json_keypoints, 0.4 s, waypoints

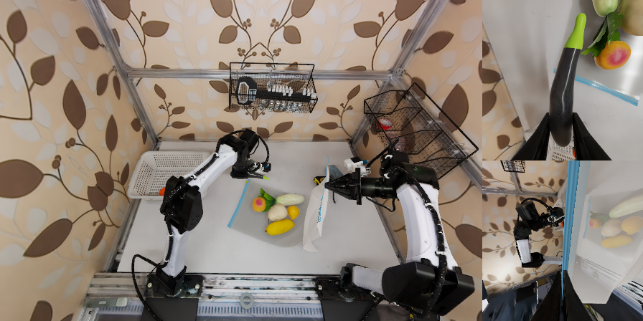R 238 -210 323, 30 86 -41, -15 -38 -91, 3. L 399 63 164, 27 -9 -96, -96 7 -27, 30. Camera -123 62 889, 63 1 -78, 1 -100 0
{"right": {"points": [202.1, -313.3, 372.6, 240.0, -205.6, 333.8, 236.4, -214.3, 313.0]}, "left": {"points": [366.9, 74.3, 279.1, 374.8, 64.8, 157.2, 422.9, 61.6, 170.8]}}

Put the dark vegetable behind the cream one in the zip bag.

{"right": {"points": [201.9, -313.2, 372.6, 239.6, -206.0, 332.5, 236.5, -213.6, 314.3]}, "left": {"points": [369.0, 20.5, 282.8, 385.4, 7.1, 162.5, 428.8, 4.7, 177.4]}}
